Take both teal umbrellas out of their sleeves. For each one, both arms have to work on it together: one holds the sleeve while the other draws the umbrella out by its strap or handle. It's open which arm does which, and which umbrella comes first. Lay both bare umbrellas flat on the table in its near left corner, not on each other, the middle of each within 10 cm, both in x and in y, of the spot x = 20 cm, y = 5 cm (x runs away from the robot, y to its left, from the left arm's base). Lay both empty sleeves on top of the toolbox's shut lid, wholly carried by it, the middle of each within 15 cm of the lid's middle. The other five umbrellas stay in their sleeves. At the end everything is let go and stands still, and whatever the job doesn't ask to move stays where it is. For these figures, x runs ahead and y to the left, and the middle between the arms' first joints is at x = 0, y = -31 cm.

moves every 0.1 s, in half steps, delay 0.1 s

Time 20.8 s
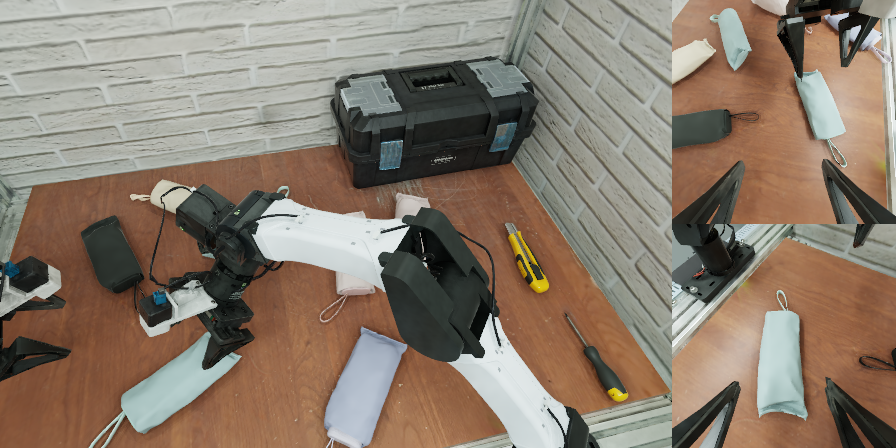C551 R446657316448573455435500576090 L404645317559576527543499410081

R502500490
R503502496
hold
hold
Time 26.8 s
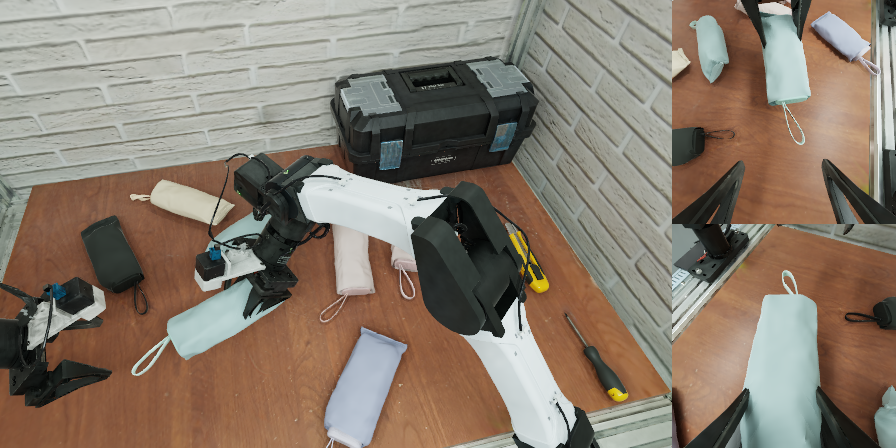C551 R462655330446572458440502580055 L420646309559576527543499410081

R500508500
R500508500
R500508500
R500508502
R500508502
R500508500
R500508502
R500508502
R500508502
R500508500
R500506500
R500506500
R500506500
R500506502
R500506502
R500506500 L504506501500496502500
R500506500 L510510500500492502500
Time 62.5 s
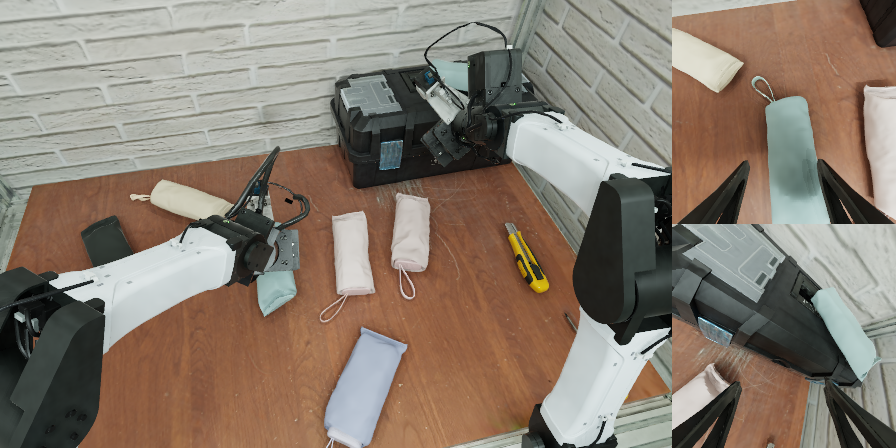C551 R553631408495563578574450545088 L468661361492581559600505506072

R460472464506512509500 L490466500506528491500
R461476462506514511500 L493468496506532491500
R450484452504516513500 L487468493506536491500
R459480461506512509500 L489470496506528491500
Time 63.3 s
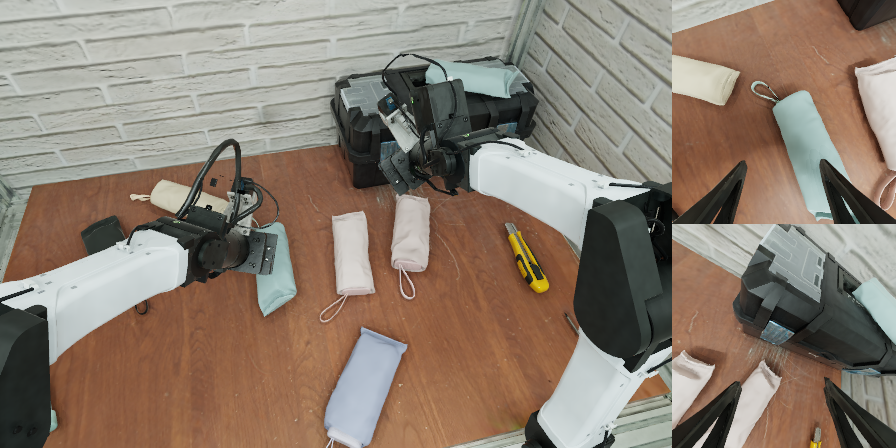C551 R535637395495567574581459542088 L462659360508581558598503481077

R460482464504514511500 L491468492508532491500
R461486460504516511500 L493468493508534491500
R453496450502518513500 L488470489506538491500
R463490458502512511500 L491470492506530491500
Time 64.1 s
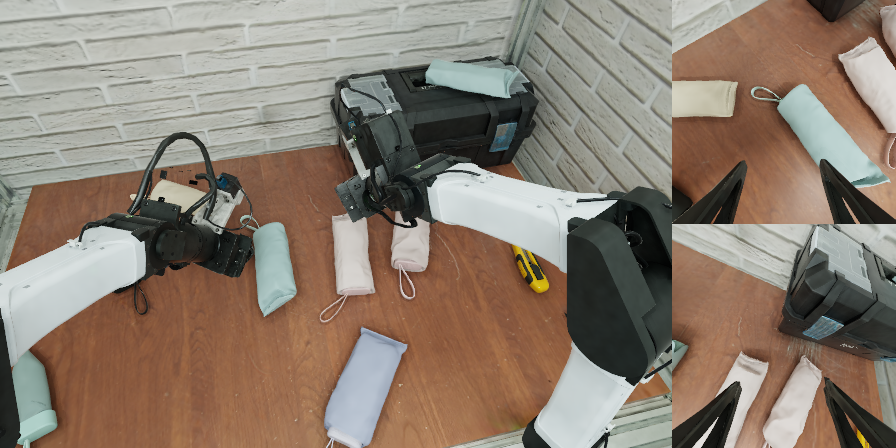C551 R517642383492569572588470538088 L455656360524581554590502457077

R467502461498514508500 L493470482504532491500
R467508461498516508500 L495466483506536491500
R456518453496518509500 L491460484506538489500
R465518461497514506500 L494458489508530489500
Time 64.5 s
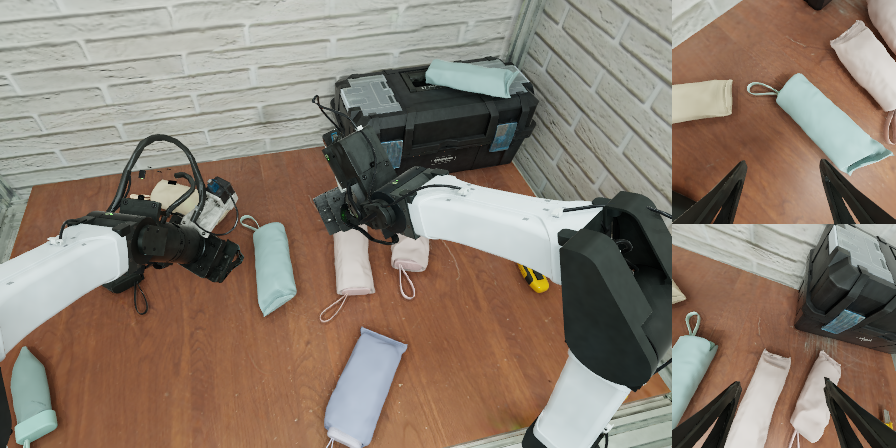C551 R508643376490569572591477535088 L451656358531582549584501445077

R467526461495514505500 L498456491508532489500
R467528463495516505500 L496458489506536489500
R456530457495516507500 L490456488506540489500
R464522464497512504500 L494466489504532491500
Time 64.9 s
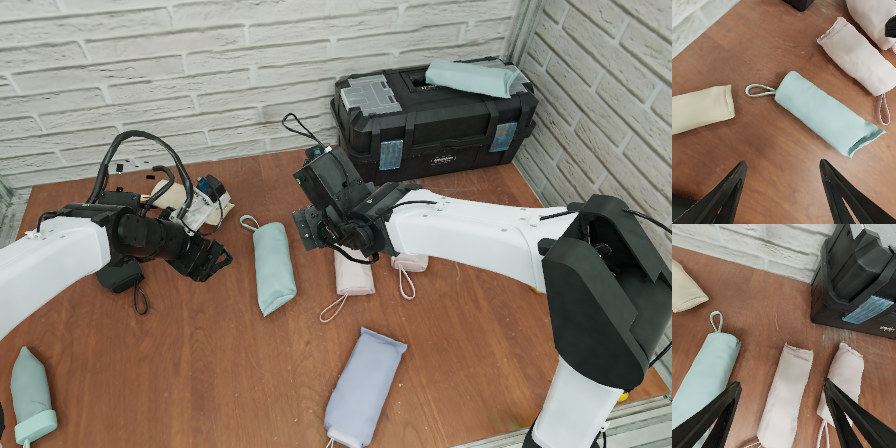C551 R499647369489570570593483532088 L448653358538580546576502434077

R462516466497514506500 L497480483500532490500
R459510468500516508500 L498488477498536489500
R446512463500516510500 L492490480498538489500
R457508471501512506500 L493490482498530489500
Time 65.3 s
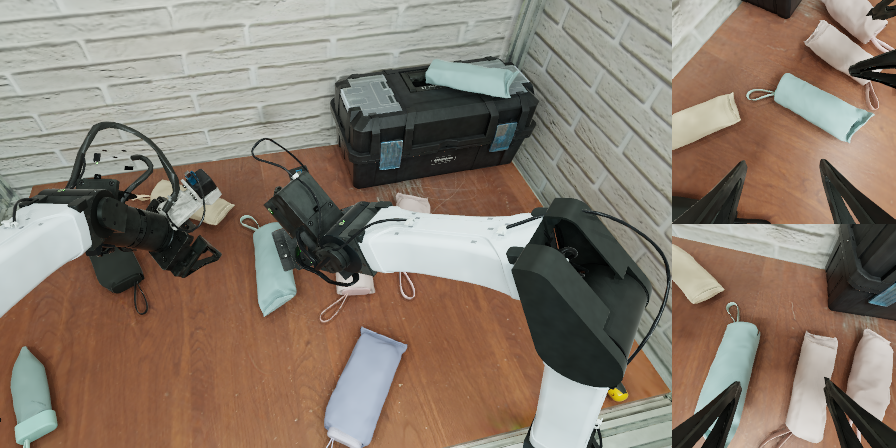C551 R491652362488573568595489529088 L445650358544580541566503425077

R462506474501512506500 L496488481498530489500
R469502480503514507500 L500488478498532487500
R467500481503514507500 L498486481498530487500
R466500477503512505500 L496488481496526487500
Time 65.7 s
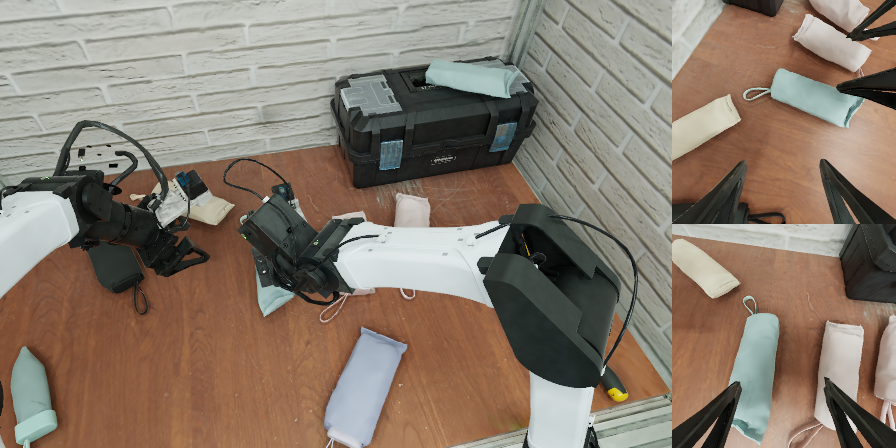C551 R483656357486573566596494527088 L442649357549580535556503417077

R474498485504510503500 L500488480496524487500
R483496491504510501500 L500488480496526487500
R489494494504510499500 L500486480496526487500
R491494496504508499500 L498486481496524487500
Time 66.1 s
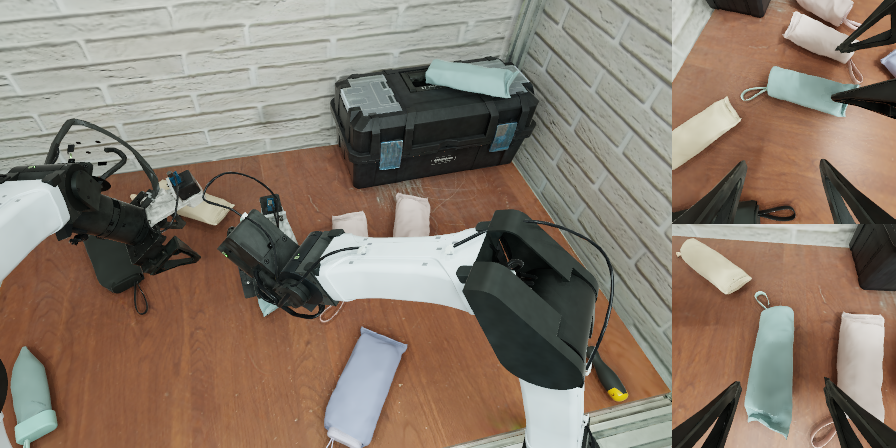C551 R478658353485574566597499524088 L439648357552580530546503411077

R491494494505506497500 L498486477497524485500
R493494496505506497500 L500488478495522485500
R496492499505506497500 L500488478495522485500
R502490502505504495500 L500488480495520485500
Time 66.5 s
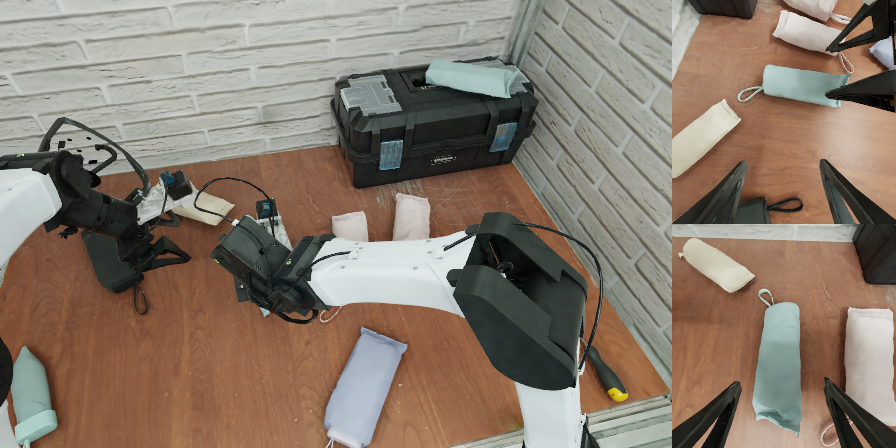C551 R476659351485574566597500523088 L437647356555580525537503407077

R505488505505504495500 L504488478495516485500
R505488505505504493500 L508488479495510485500
R505486505505504493500 L512490482495506485500
R505486505505504493500 L513490486495502485500
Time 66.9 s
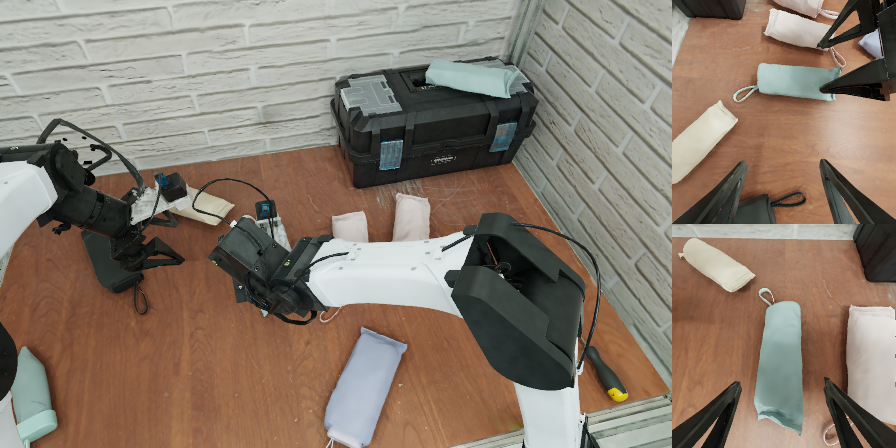C551 R476659351485574566598501522088 L435647355556580520531503405077

R504490503505502495500 L512490490497502485500
R504496501 L512490490497500485500
L510490492496500487500
L507492493498500489500
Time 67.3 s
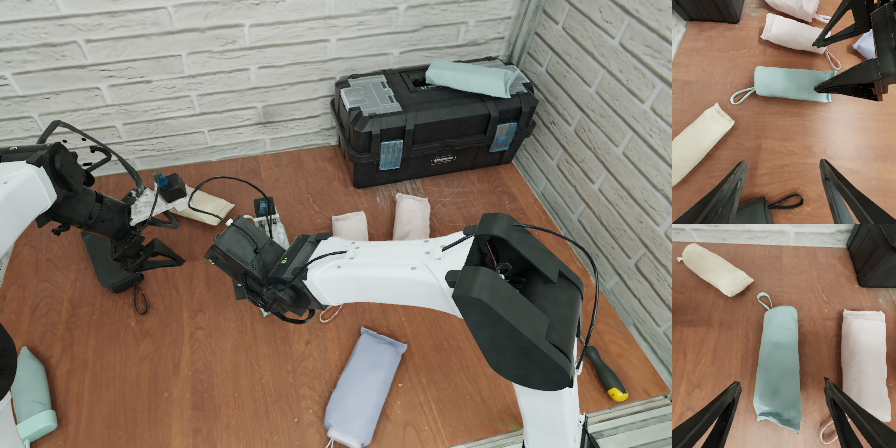C551 R476657352487573567598498521088 L436646354559579519530501405077

L505496495497500493500
L504498499
hold
hold
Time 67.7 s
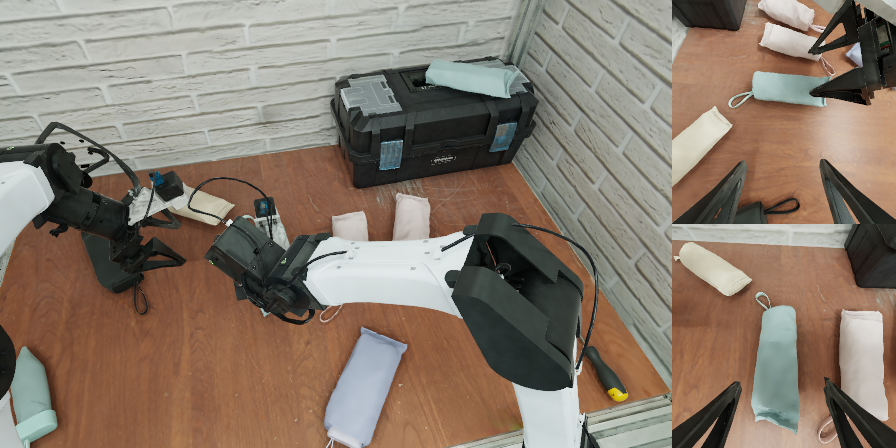C551 R476658352488573568598497520088 L437645354562576518530499405077

hold
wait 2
R492510500
R485518503
R478544508
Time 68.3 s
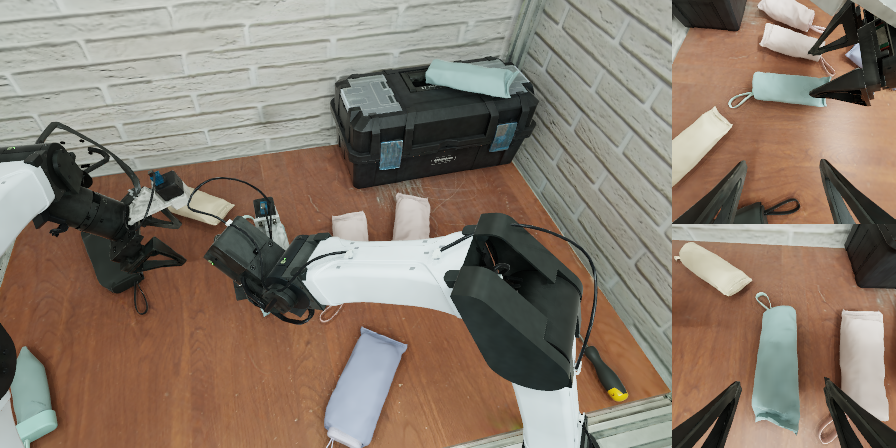C551 R476658352488573567598497520088 L437645354562576518530499405077

R473562513
R478572518
R484570521
R490550520503500507500
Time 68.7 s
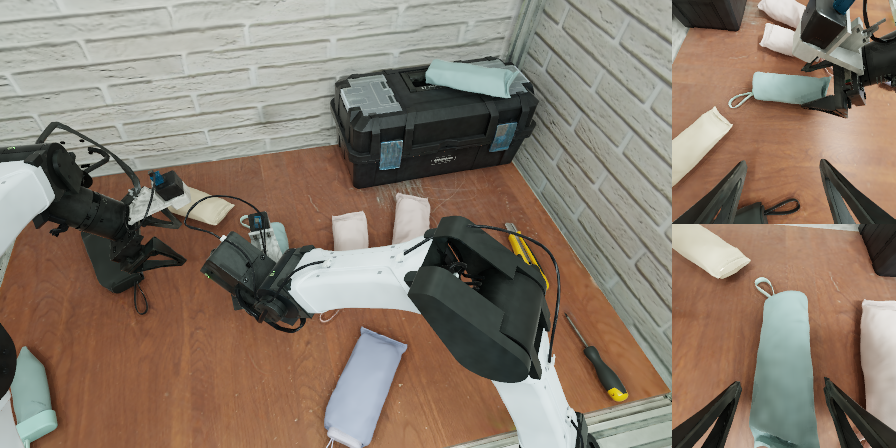C551 R473669353489574567598495521088 L437645354562576518530499405077

R497538518503500507500
R500526510
R504520509
R509516506
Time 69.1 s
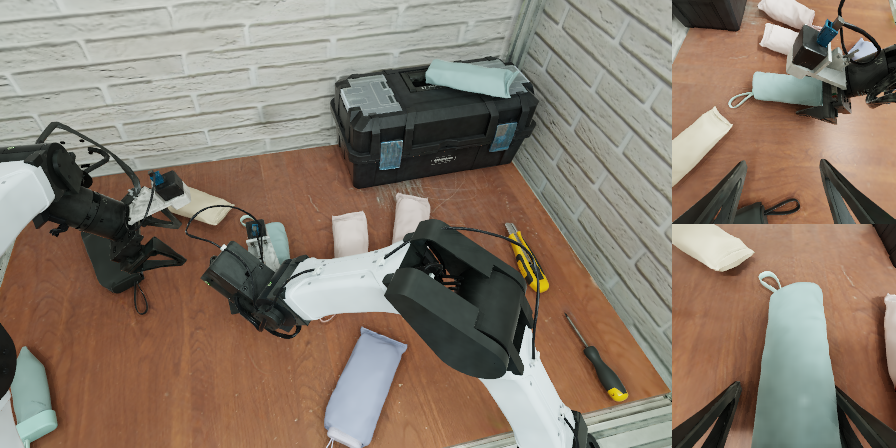C551 R471673354487572568598498521088 L437645354562576518530499405077

R511516504
R513516505
R513516505
R514516503
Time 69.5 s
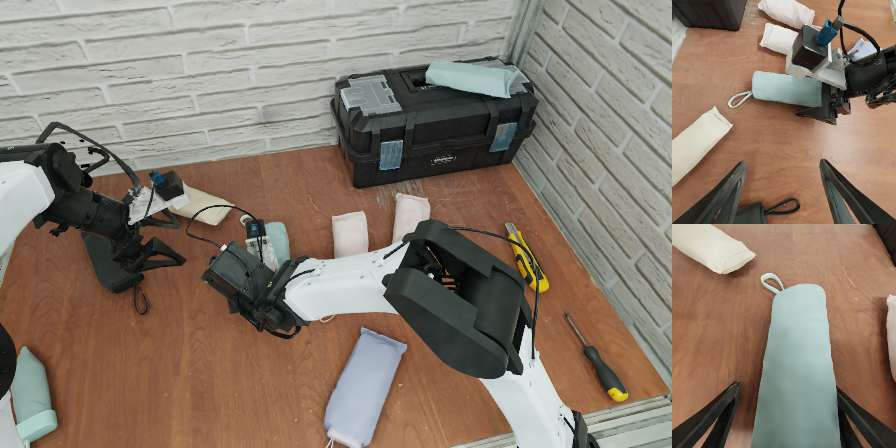C551 R470673354486572568598498521088 L437645354562576518530499405077

R512514502
R506510501498500500460
R502504500498500500460
R498502500498498500460
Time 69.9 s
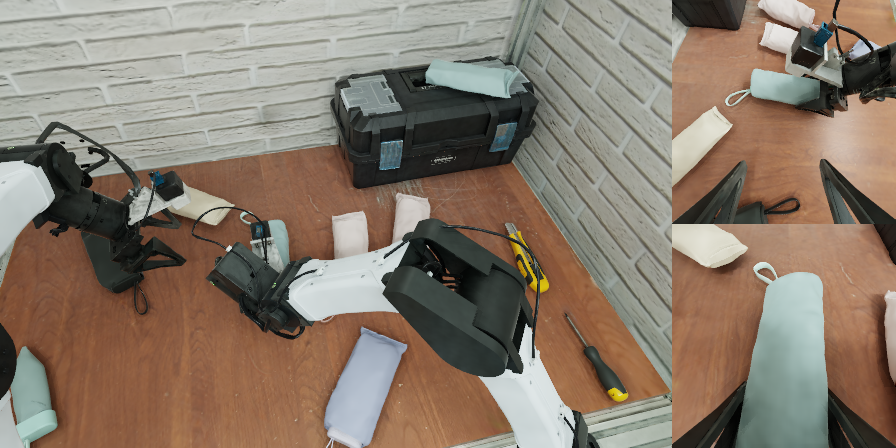C551 R472675355487572568598497521062 L437645354562577518530499405077

R498502498498498500460
R498502498498500500460
R498502498500500500460
R498502498500500500460
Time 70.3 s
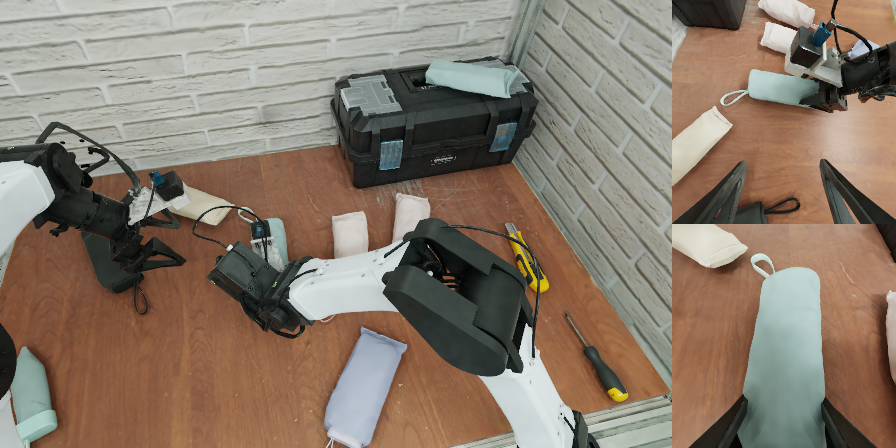C551 R472675355487572568598498521051 L437645354562577518530499405077

hold
R498490498 L500500498
R498480498
R498452500 L501500494500502500500
R500424500 L504502491
R500402498500496500490 L505502487500504500500
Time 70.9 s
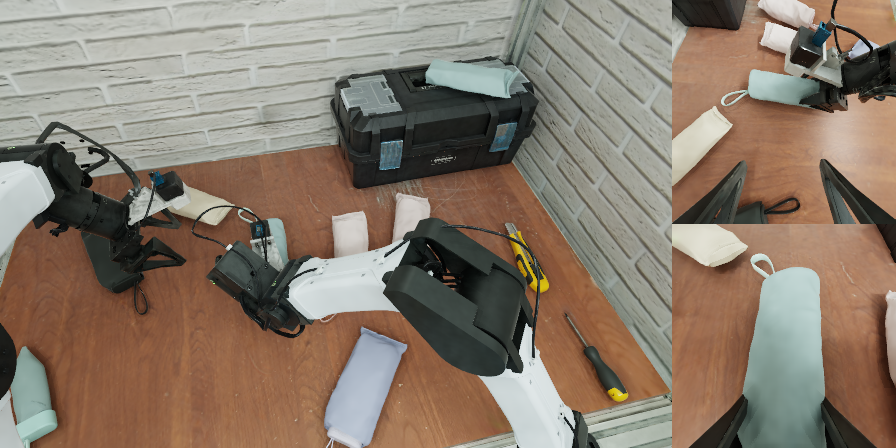C551 R472675355488573567598497521051 L437645354562577518530499405077

R502382498503492505490 L505502483500506500500
R505378497508482510490 L507502477500508500500
R507378497511472514490 L509500473500510500500
R513398494511462514490 L512498468500512500500
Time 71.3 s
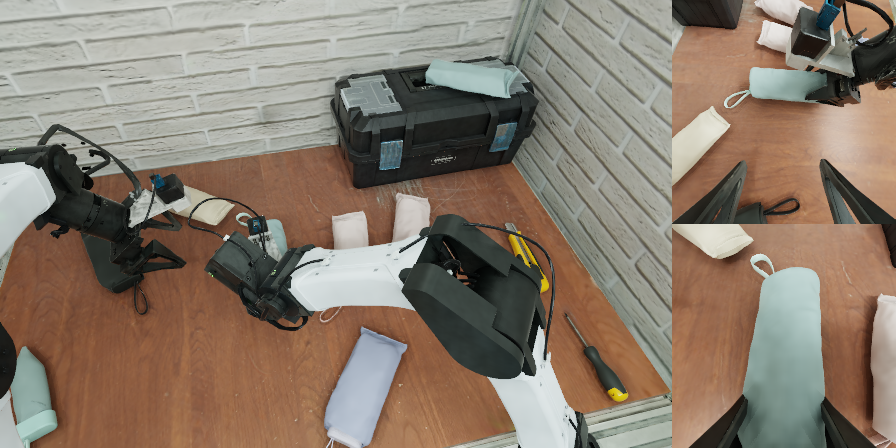C551 R474670352487577562596494528051 L437646353562577517528499404077

R514422492512456513490 L513494464502512498500
R506432491511452514490 L516492460502514498500
R498430489513448517490 L518486459504514499500
R492422490514446521490 L522480460506516499500
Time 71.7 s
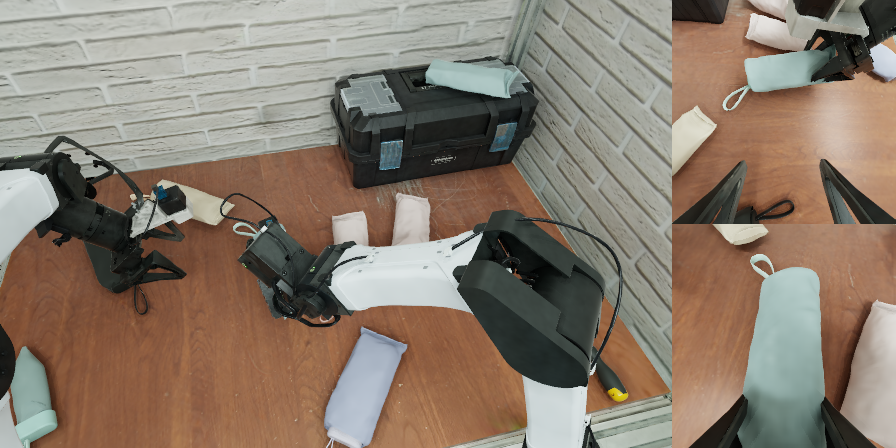C551 R481668348476580555588494547051 L438649349562577513524497403077

R489416492516446523490 L523480456504516499500
R489416492517444526490 L523482456504518499500
R490418490518444524490 L521484455502516498500
R490420488516444523490 L521484457502516498500
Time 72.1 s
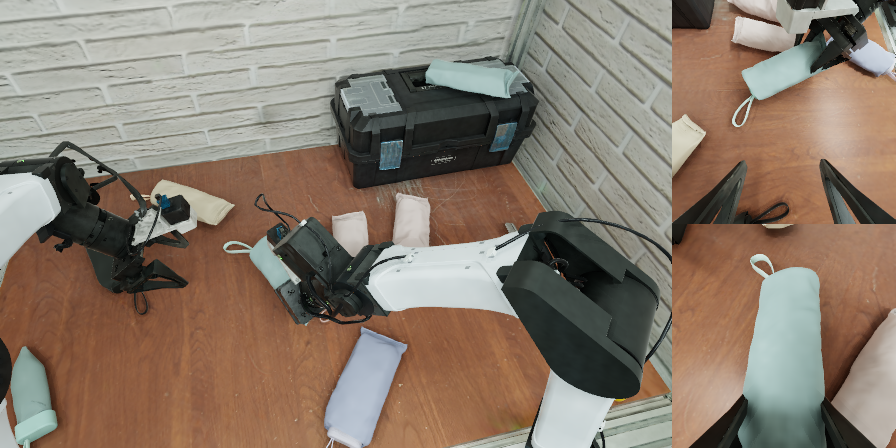C551 R486667344462581544574498567051 L440649345563577510517498402077

R489422486516442523490 L521484457502516498500
R491422484516442523490 L518484461503514496500
R493426482516442523490 L518484461503512496500
R494428480516442523490 L515484464503510496500
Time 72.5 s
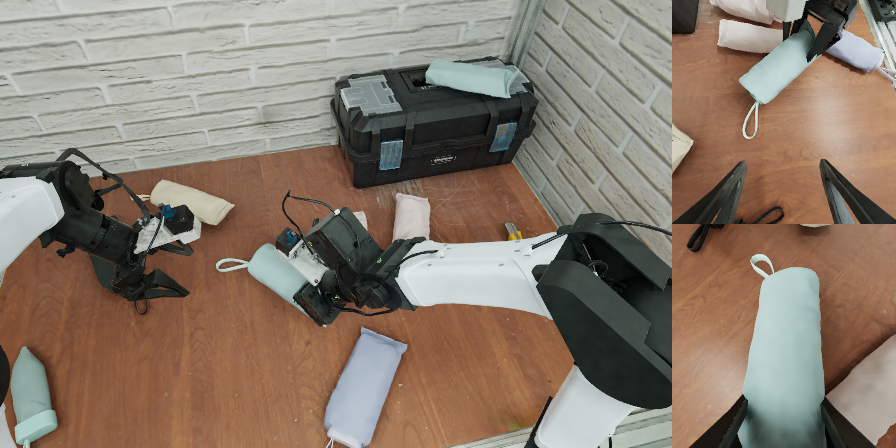C551 R489666341451581532557501582051 L442649341563577506511498401077

R494432478514444521490 L516482469503510496500
R492436478513452519490 L516482472503508496500
R490440478513458519490 L513484474503508496500
R492442478511462518490 L513484474500506498500
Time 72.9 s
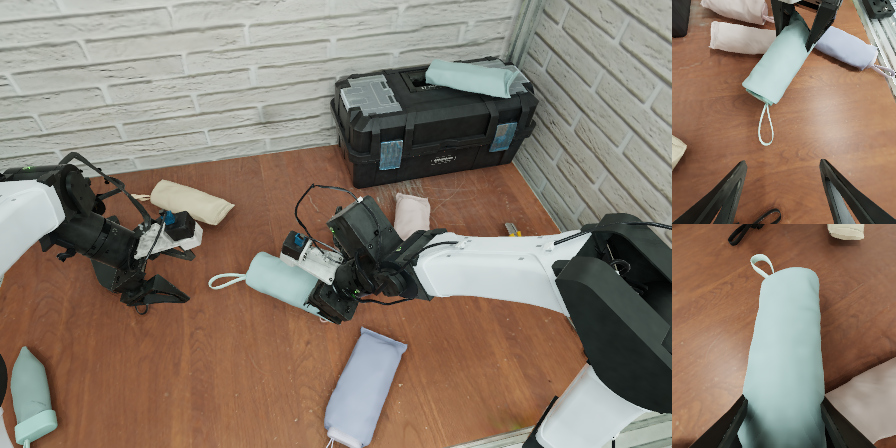C551 R491664339442579521537503593051 L442649339564577504508499400077

R494440480511464518490 L511482476500506498500
R495442483511468518490 L512482478501506496500
R493442484511472518490 L511482478503506496500
R491440484511472518490 L511482478
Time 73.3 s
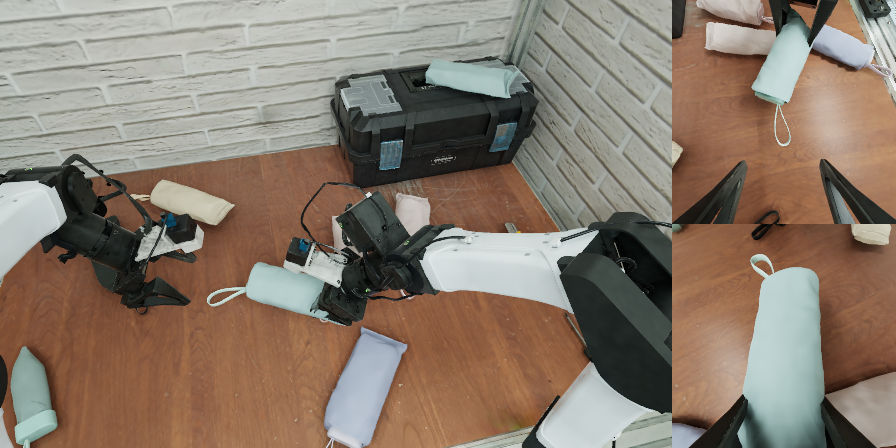C551 R493664337439578512525504597051 L443649339564577503507498400077

R488442487509478518490 L511482478
R487442493509484516490 L510482482
R484440497511488518490 L510482482
R482438500511492518490 L509482483
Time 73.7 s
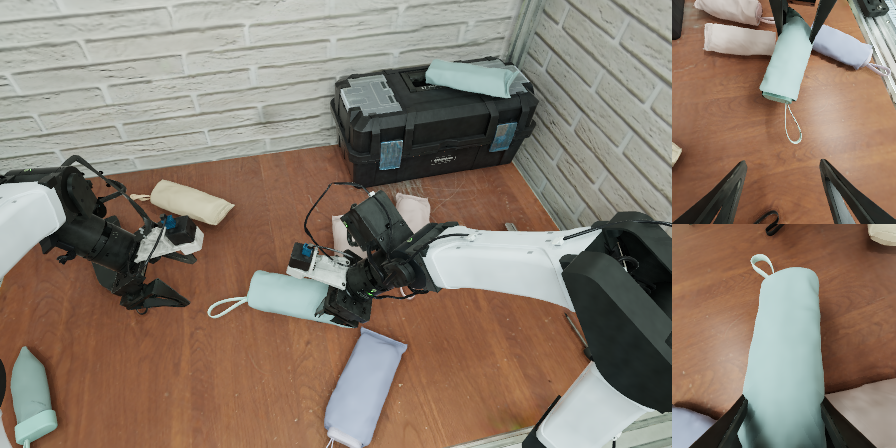C551 R494664335438579507518505598051 L443649338564577503506499400077

R481438502511492518490 L509482483
R481438502511494518490 L509484485
R483444505509494516490 L508490489
R485460505508496512490 L505496495
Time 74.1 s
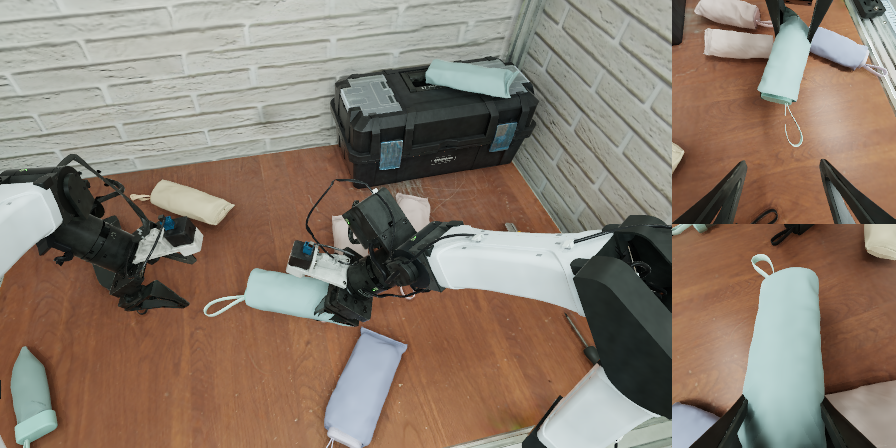C551 R493660335435576507516504599051 L444647336564577503505500400077

R489478506505498507490
R495494503
R497498504
R497498504
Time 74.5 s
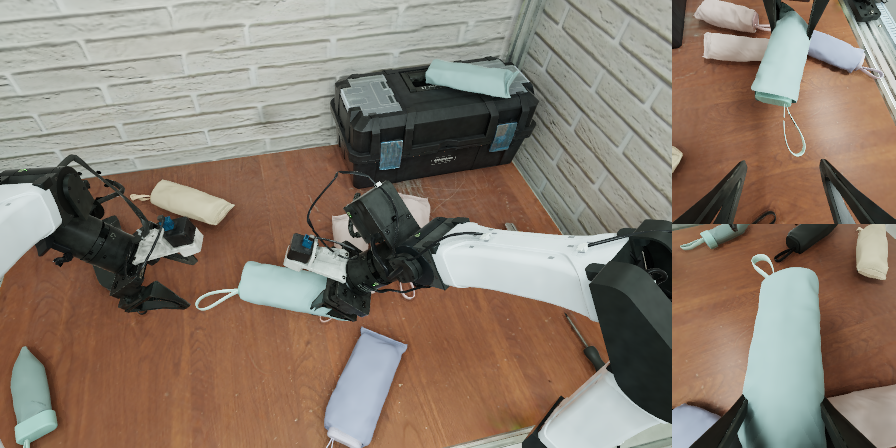C551 R492657335432573508514502599051 L444647336565576503504500400077

R497498504
hold
hold
hold
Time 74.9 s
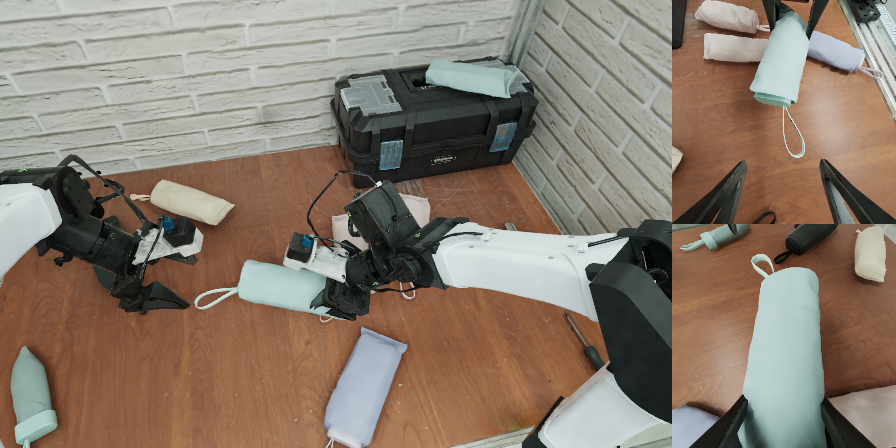C551 R492656335432573508514502599051 L444647336565576503504500400077

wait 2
L506510501498496502500
L512518500498494502500
L527536499500488502500
L536548501502484500500
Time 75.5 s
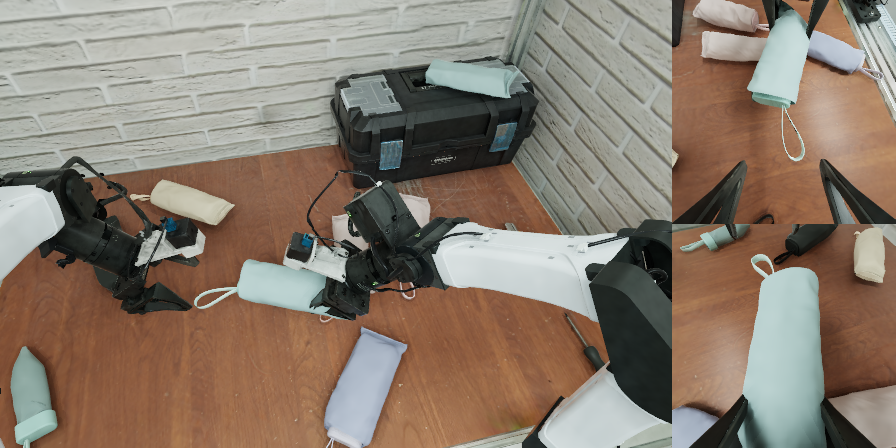C551 R492656335432573508514502599051 L445649335565576502505498400077

L537544509506484501500
L532534525512486502500
L521520531514490503500
L513514527512492502500
